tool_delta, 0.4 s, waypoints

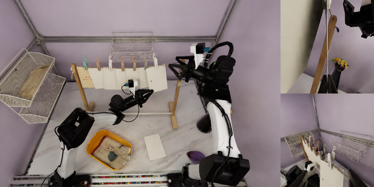R 153 394 495, -82 -3 57, 56 10 82, 66. L 61 589 498, 89 -32 32, 21 -34 -92, 1. Camera 888, 0 77 63, 100 -1 0

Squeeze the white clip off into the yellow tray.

R506499512503500501501 L500500500500500500499
